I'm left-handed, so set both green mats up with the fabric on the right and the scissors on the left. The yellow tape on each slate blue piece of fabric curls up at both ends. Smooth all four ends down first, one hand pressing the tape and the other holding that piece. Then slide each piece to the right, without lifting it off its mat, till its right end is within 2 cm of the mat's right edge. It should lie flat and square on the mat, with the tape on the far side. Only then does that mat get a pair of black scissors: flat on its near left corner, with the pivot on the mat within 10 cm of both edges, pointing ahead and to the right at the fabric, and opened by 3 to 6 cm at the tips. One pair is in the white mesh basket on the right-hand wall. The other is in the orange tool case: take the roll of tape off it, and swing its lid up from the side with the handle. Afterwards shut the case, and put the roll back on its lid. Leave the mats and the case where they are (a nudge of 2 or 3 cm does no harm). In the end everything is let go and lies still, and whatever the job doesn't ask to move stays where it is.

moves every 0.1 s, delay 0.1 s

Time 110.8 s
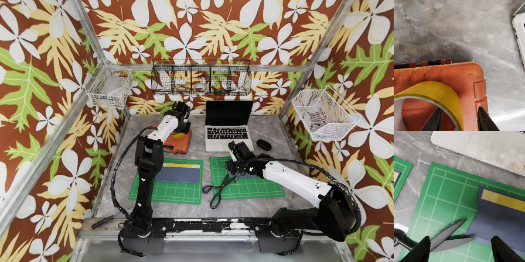C551 R548692349483587545594500535069 L481697410511591540597500474041

L500500500500500500482
L500500500500500500493
L500500500500500500493
L500500500500500500493
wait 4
L500492500
L500484500
L479481490
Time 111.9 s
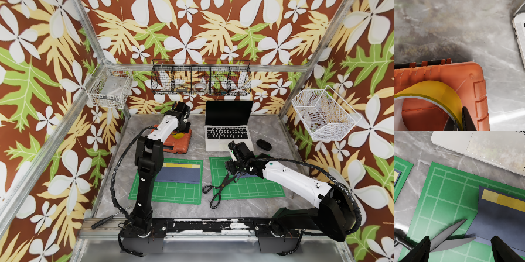C551 R548692349483588545593500536069 L481697410511591539597500474008

L458480480
L435482469
L421479465
L420479468505501500493
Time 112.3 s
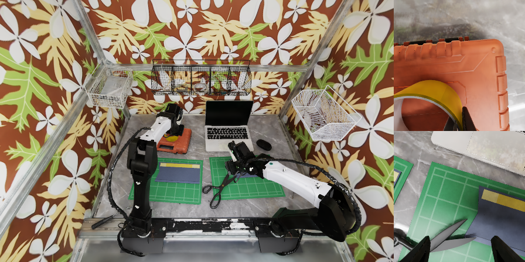C551 R548692349483588545593500536069 L467697402510593535597499476008

L427479471507504500493
L432478472508506499493
L433479472508506499493
L431480471508507500493
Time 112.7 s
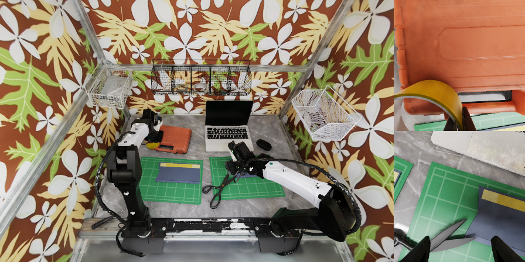C551 R548692349483588545593500536069 L440696389509593535598498480008

L431481470507507500493
L434484471506508500493
L438486470506508500493
L461505480504508500493
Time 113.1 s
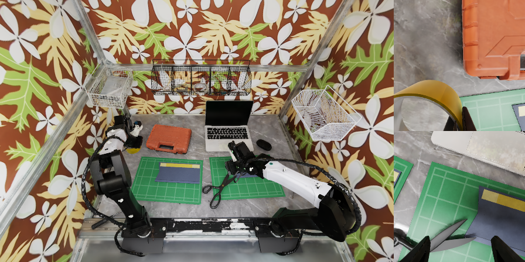C551 R548692349483588545593500536069 L418694380508592537598498482008

L482523491504509500493
L500534505504508500493
L505541515505507499493
L502533517505505500493
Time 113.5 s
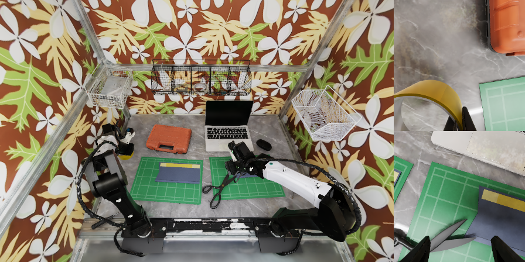C551 R548692349483588545593500536069 L406704374510593536598498479008

L502522515506504500493
L501505514507503501493
L502496512506503501493
L503496508504503500493
